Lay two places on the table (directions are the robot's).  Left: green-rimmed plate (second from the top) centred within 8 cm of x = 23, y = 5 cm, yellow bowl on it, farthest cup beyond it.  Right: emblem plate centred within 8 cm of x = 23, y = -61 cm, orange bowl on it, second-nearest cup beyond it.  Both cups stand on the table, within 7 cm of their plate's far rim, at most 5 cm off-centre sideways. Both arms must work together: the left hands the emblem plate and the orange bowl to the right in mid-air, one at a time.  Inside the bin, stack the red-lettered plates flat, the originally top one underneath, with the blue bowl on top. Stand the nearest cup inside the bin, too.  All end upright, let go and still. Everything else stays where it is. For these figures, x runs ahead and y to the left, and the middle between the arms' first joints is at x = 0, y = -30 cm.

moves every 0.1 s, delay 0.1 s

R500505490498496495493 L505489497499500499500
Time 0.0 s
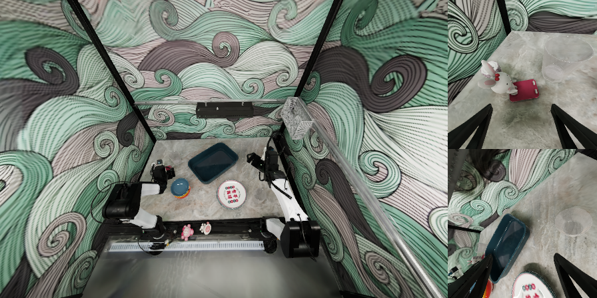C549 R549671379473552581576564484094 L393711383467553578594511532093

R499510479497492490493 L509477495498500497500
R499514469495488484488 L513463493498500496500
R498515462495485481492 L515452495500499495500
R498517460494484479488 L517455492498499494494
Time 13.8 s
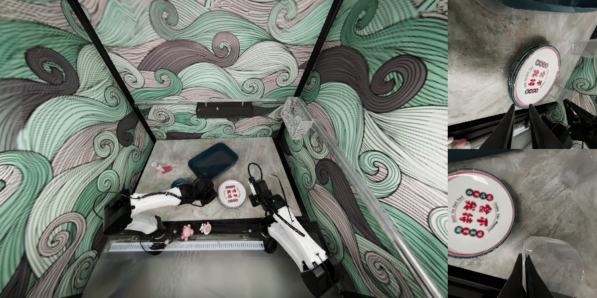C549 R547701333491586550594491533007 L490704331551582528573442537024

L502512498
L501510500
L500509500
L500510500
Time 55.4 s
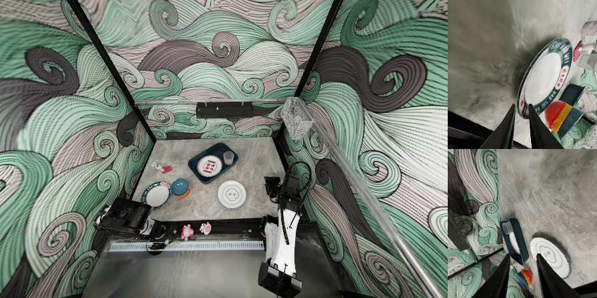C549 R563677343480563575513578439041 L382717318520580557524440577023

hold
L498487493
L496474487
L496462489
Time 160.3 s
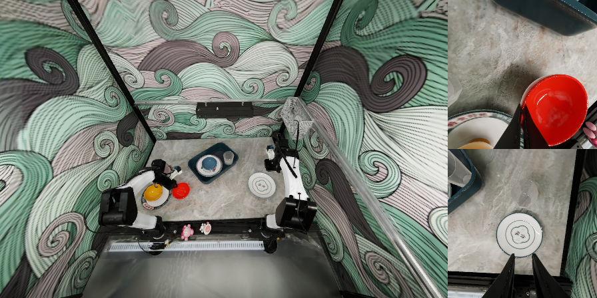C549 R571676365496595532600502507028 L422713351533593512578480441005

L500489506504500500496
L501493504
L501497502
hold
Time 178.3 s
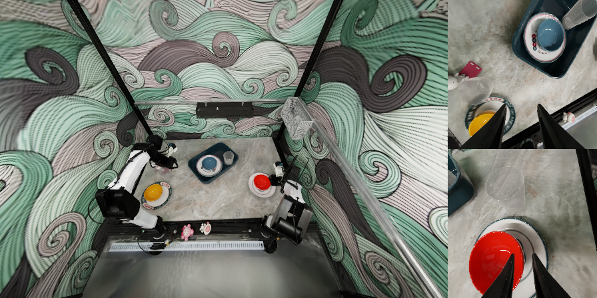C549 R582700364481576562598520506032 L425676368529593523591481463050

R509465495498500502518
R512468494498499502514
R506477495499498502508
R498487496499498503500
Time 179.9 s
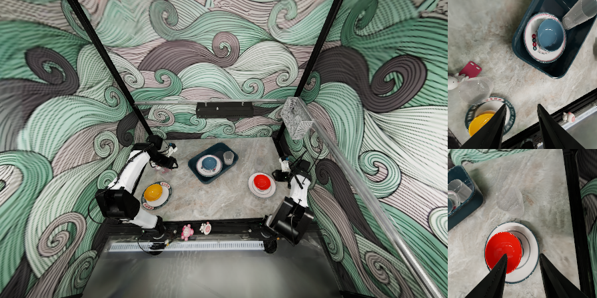C549 R585689363479577561597522506050 L425676368529593523591481463050

hold
hold
hold
hold
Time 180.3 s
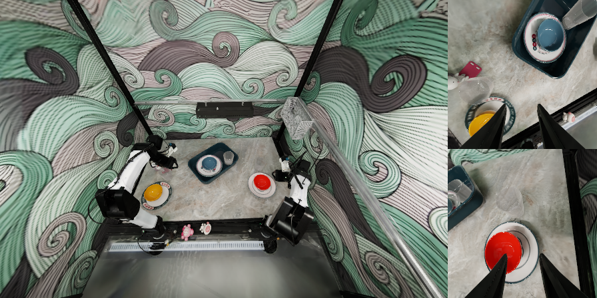C549 R585689363479577561597522506050 L425676368529593523591481463050

hold
hold
hold
hold
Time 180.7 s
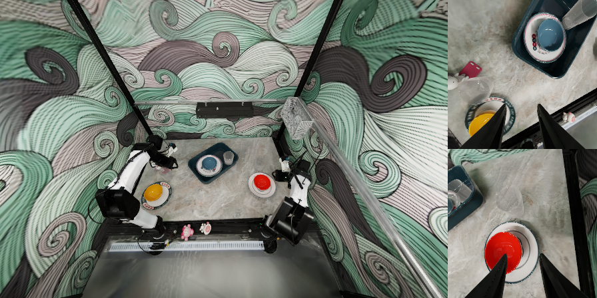C549 R585689363479577561597522506050 L425676368529593523591481463050

hold
hold
hold
hold
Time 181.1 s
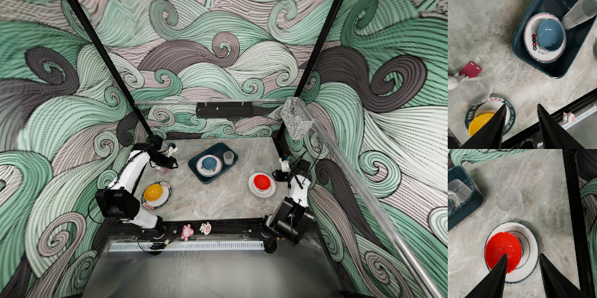C549 R585689363479577561597522506050 L425676368529593523591481463050

done
